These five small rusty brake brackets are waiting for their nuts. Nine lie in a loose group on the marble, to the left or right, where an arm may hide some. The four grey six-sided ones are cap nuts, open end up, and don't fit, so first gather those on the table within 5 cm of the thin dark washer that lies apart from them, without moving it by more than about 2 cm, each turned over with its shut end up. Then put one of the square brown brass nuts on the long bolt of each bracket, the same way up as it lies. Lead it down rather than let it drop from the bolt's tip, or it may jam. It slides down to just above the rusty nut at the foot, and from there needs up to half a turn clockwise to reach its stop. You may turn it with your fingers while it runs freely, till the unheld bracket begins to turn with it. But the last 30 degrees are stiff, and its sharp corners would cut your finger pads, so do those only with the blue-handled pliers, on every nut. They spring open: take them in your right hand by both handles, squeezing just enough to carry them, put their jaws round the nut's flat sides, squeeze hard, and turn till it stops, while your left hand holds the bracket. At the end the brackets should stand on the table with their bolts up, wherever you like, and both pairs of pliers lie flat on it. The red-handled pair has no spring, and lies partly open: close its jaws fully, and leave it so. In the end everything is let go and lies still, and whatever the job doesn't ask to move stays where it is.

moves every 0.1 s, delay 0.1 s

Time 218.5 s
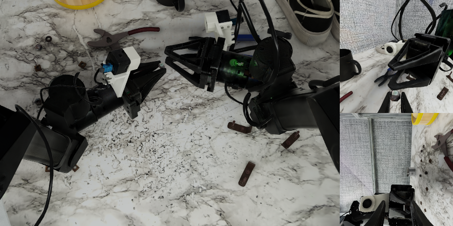C570 R501680348403500525500600500035 L496685343582508557557495418014

R484507493507504493500 L447504518463475500490
R465515485516507482500 L444517524452469501490
R449524478523511474500 L442528526445465502490
R440534475530512463500 L439534526443461504490
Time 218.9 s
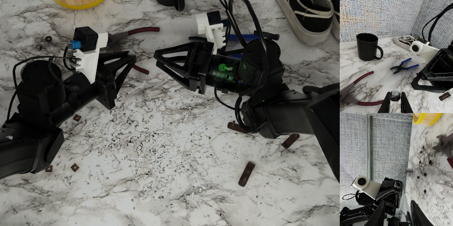C570 R491680343404507528511599513035 L481682351565529570576470442014

R441541478534513456500 L436539521441459505490
R447542487538511450500 L432540515442457507490
R453540492541509447500 L430541512443455509490
R460540494541505445500 L428545507444454512490
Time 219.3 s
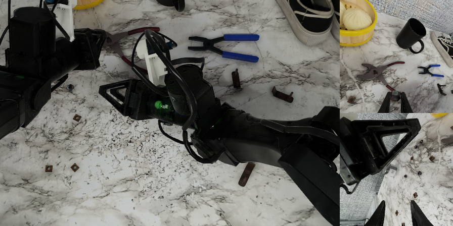C570 R467686331413530538546576545035 L465686364535566567590458495014

R464548493540502442500 L427544503444453515490
R469560496534501443500 L430542497449455515490
R472565499529500445500 L434538492453457515490
R475561510521501458500 L449542481460464510490
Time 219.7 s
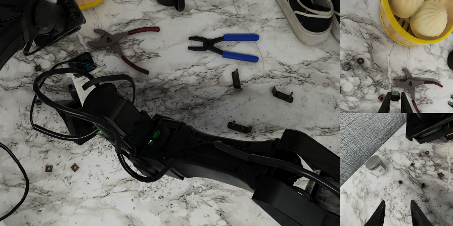C570 R449690327429548552568527568035 L447697375502592538585478549014

R474553519514501470500 L463543476467469505490
R473547526508502481500 L476539472476477502490
R469544527504503487500 L485531477484483500490
R473541523501503491500 L489519484491489500490
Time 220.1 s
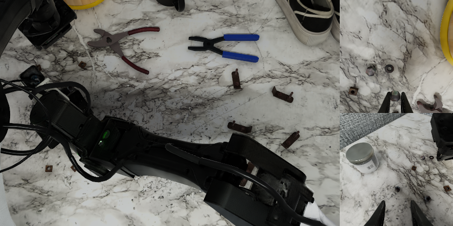C570 R436697333438553558571505571035 L440710371493599513571496571014

R479540519499503492500 L491513490495493500490
R492540512498502492500 L492512491495495500490
R500539508498502492500 L492512491495496501490
R507539505497502492500 L492510492496497501490
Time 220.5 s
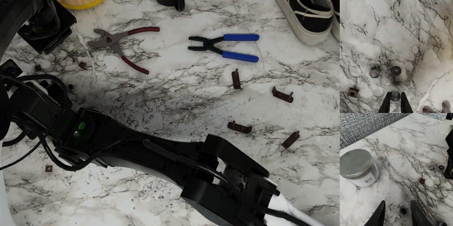C570 R429701337439554559571503571035 L439712370492599511568497573014

R507537505497503493500 L492509492496497501490
R507535505498503494500 L492508492496497501490
R506535505498503495500 L492507493496497501490
R506533505498503495500 L492507493496498501490
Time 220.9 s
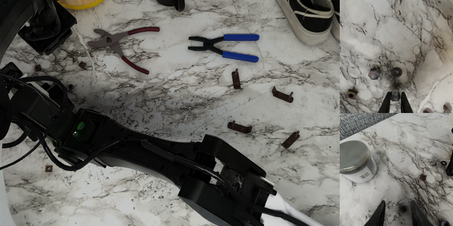C570 R429704337441556558571501571035 L439712370492599511567497574014

R506533505498503496500 L493506493496498501490
R506531505498503496500 L495505494497499501490
R506528505499503496500 L497503495
R506527505499503496500 L499501496
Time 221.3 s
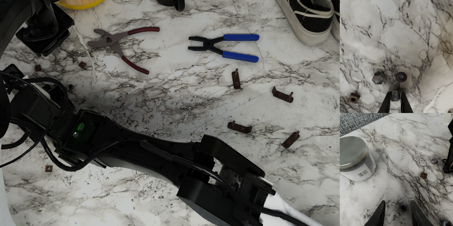C570 R430705337441556558571501571035 L438714370492599510566498575014

R506527505499503496500 L499500497
R505527505498503497500 L499501497
R505527505498502497500 L499501497
R505524504499502497500 L499500497
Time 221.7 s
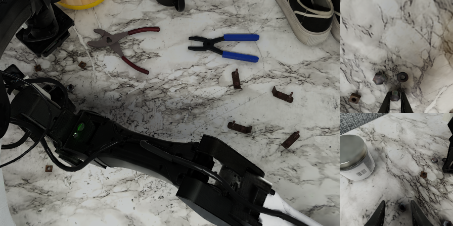C570 R430709337442558558571500570035 L438714369492599510566498575014

R504514504 L499500497
R501502502 L500501497
R499498500 L500501498
R499498500 L500501498
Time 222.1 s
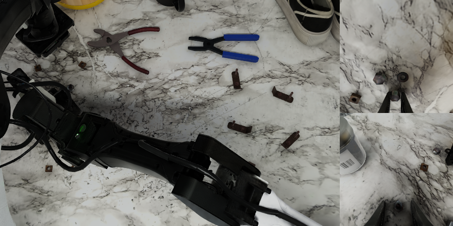C570 R431713338445559558572499569035 L438714369492599509566498575014

R499498500 L500500498
R499498500 L500500498
R499498500 L500501498
R499498500
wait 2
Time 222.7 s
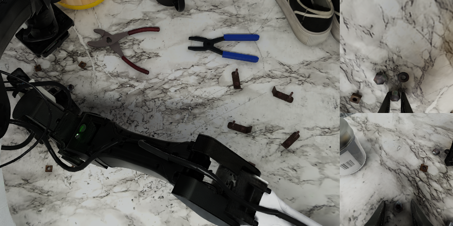C570 R431712338444559559572499569035 L437714369491599509566499575014

hold
R500499499499500500464 L500500499499500500514
R500500499499500500464 L500500499499500500514
R500500499499500500485 L500500499499500499512
R500500499499500500488 L501499506
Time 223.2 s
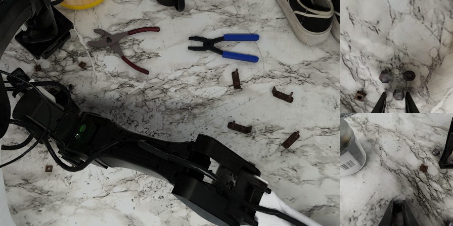C570 R431712338444559559572499569012 L437714367490599505566502575026

R500500499499500500488 L502498508504500499500
R500500499500500500488 L502498508504500499500
L502498508504500499500
L502498508504500499500
L502498508504500499500
L502498508504500499500
L502498508504500499500
L502498508503500499500
L502499507503500499500
L502498507503500499500
L502498507503500499500
R501495499 L501498507503500499500
R503490499 L501499507503500499500
R516481491 L502491506
R530471484 L502484506
R549464476498501502490 L506469504506503497500
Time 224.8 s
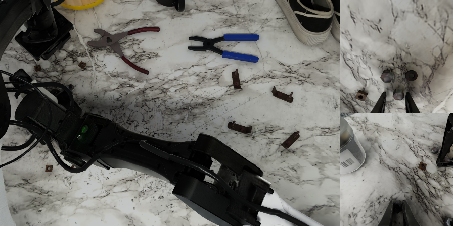C570 R436712336446561558572498569012 L437714367491599506566501575027

R556457474498502507490 L510454500508506496500
R553452486493505521490 L524447493518516492519
R544447498488508534490 L536444485528526488519
R538448514480511547490 L550449481538536486511
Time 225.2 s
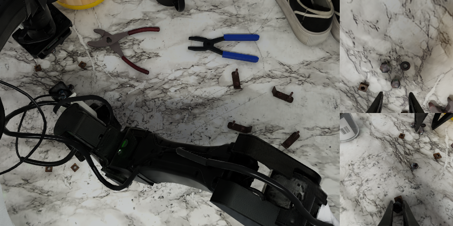C570 R458707327445563555575508566012 L440707362497599515572492569045

R538451524474513554490 L561454491546542484500
R537451526470511558490 L566458500552546485500
R536448523469507560490 L566457505556547486500
R537442521469502561490 L566452506559547489500
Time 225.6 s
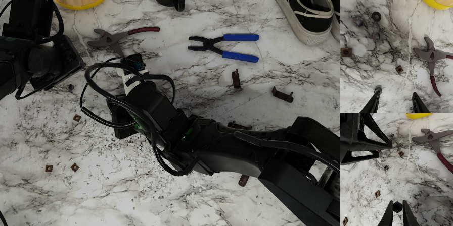C570 R477702337430549552571558540012 L455703351522586545588462529046

R541438520470498562490 L567446505562546490500
R543437519472493558490 L567440503565545492500
R544437516474489554490 L567436499568544493500
R532445507481486543490 L565433496570542495500
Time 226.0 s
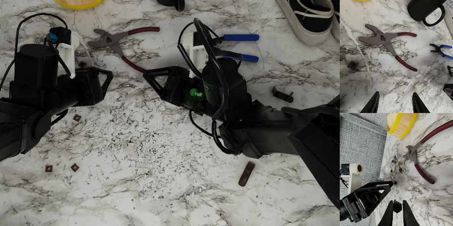C570 R495690348415521548529595511012 L472700346552557563584454472046

R522461498485485532490 L564433492572540495500
R508480489491486519490 L558438491566534496500
R499490485495488510490 L552441490561529496500
R497495488498492505490 L543443496548521495500
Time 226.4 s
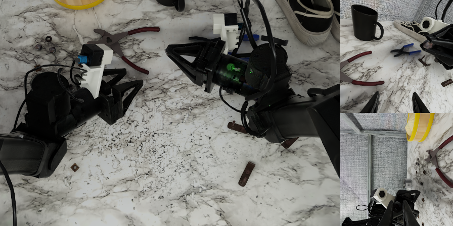C570 R501681350408502539502600500012 L488694343576523561565478428046

R497498491500495503490 L534449501537514496500
R498500493500496501490 L528456507526509496500
R499502495501497501490 L525465510518506497500
R499503496 L519477507512504498500
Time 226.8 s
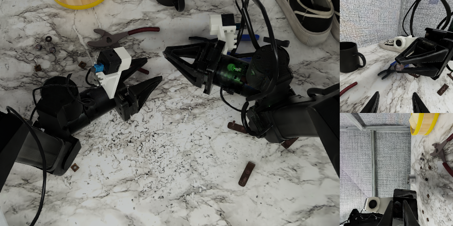C570 R501679348407500536500600500013 L497685344582506557557495418046

R499503498 L515484505508503499500
L510487503507502499500
L508486503507502499500
L506487502506502499500
